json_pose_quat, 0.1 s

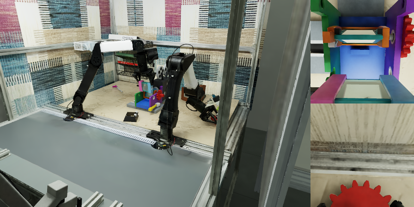R 281 -488 32, 2 -86 -50, -100 -3 0, 68. L 273 -25 187, 26 -1 -97, -3 -100 0, 87. Camera -864 -705 576, 82 44 -37, 47 -88 0
{"right": {"position": [0.281, -0.488, 0.032], "rotation": [0.348, 0.621, -0.605, 0.356], "gripper": 0.068}, "left": {"position": [0.273, -0.025, 0.187], "rotation": [0.003, 0.991, -0.013, 0.132], "gripper": 0.087}}

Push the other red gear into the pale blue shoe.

{"right": {"position": [0.283, -0.486, 0.047], "rotation": [0.350, 0.627, -0.599, 0.354], "gripper": 0.054}, "left": {"rotation": [0.002, 0.991, -0.013, 0.132], "gripper": 0.074}}
